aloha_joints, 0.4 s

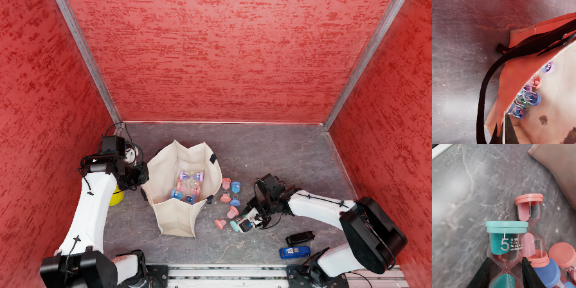R joints 35 86 39 -21 -33 -92, 190 -67 51, -6 60 -80, 74 56 37, 35. L joints 9 71 67 -63 17 -12, 278 294 206, 41 -24 -88, 20 -92 34, 2. Camera -120 58 888, 63 -2 -77, 0 -100 2
[0.153, 1.235, 1.169, -1.099, 0.304, -0.201, 0.02, 0.607, 1.510, 0.676, -0.372, -0.573, -1.608, 0.37]

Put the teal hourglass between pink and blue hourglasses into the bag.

[0.153, 1.235, 1.169, -1.099, 0.304, -0.201, 0.00, 0.568, 1.394, 0.954, -0.786, -0.586, -1.626, 0.33]
